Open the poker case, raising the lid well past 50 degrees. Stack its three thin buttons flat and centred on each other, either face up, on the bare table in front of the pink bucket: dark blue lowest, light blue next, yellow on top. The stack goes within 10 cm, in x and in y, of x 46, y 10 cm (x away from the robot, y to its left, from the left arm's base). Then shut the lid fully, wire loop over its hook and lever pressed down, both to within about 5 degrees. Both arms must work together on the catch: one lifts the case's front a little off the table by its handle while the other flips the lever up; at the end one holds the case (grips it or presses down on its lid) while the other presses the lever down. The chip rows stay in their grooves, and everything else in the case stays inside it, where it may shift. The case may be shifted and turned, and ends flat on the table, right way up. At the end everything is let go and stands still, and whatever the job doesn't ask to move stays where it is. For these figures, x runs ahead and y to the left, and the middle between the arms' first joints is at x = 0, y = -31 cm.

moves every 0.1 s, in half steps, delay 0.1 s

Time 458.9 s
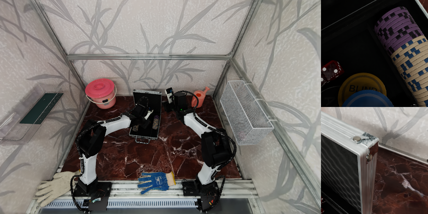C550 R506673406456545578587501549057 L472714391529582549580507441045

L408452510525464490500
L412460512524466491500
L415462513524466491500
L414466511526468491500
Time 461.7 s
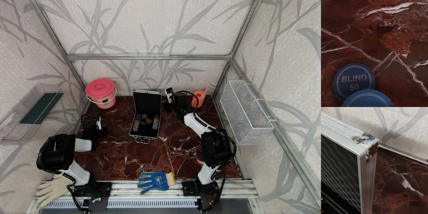C550 R506673406456545578587501549057 L391717381492555583600499510045

L481506505
L488502504
L491498505
L494496505
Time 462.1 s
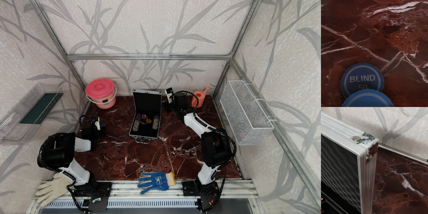C550 R506673406456545578587501549057 L389718382492555583600499510045

L494496505
L493498503
L493498503
L494498502
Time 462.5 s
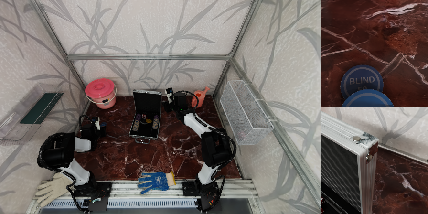C550 R506673406456545578587501549057 L388717382493554584600499509045

hold
hold
hold
hold
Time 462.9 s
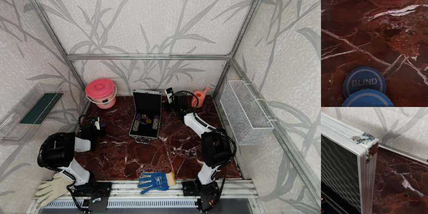C550 R506673406456545578587501549057 L388717382492553584600500509045

hold
L497504515
L493506529
L492504532
L492494538
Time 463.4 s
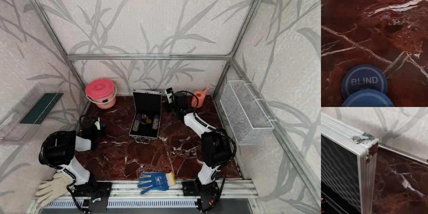C550 R506673406456545578587501549057 L388720383492555583600500509045

L492490535
L492492535
L494492528
L495496522
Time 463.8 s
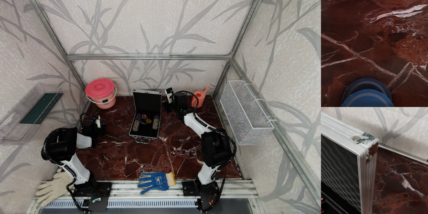C550 R506673406456545578587501549057 L387720387492555583600500509045

L497500518
L495500517
L497500515
L497500515
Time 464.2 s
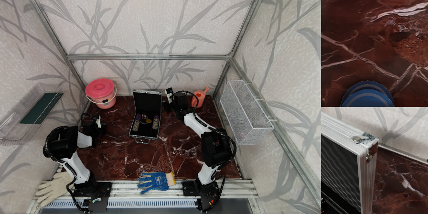C550 R506673406456545578587501549057 L386722388492555583600500509045

L497500513
L498500510
L499500508
L499500506
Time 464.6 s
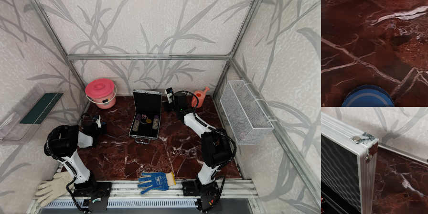C550 R506673406456545578587501549057 L386722389492553584600500509045

L499500506
L499500506
L499500506
hold
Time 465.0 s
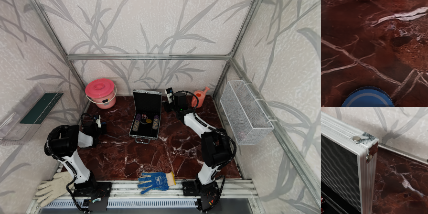C550 R506673406456545578587501549057 L386722390492553584600500509045

hold
hold
hold
hold
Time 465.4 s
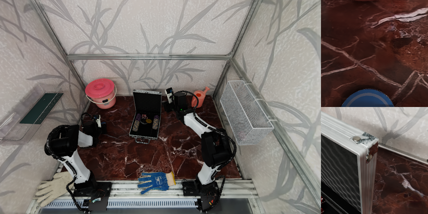C550 R506673406456545578587501549057 L386722390492553584600500509045

hold
L502502499
L502504499
L502504499
L502504499
L502504499500500500514
L502504499500500500512
L502504499500500500508
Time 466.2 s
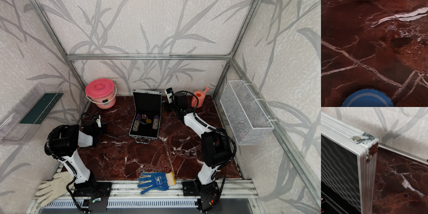C550 R506673406456545578587501549057 L386722390492553584600500509053

hold
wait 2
L501484494
L501472489
L518448478
